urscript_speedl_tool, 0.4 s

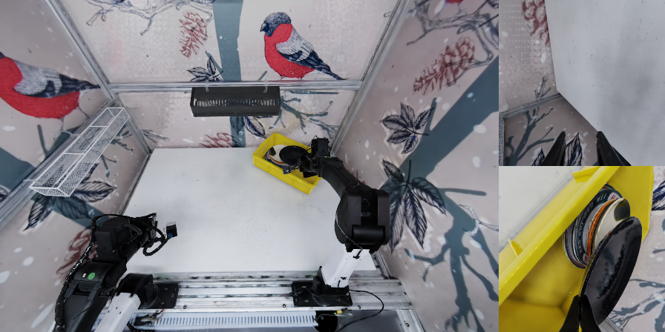R 240 649 548, -14 76 64, -21 -65 73, 4. L -355 620 267, -1 57 82, 0 82 -57, 30. Camera 795, -1 77 64, 100 1 0

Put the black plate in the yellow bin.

speedl(in_tool([-0.029, 0.057, 0.110, 0.09, 0.09, -0.08]), a=5) # right
rq_move(255) # right
speedl(in_tool([0.000, 0.000, 0.000, 0.00, 0.00, 0.00]), a=5) # left
rq_move(170) # left
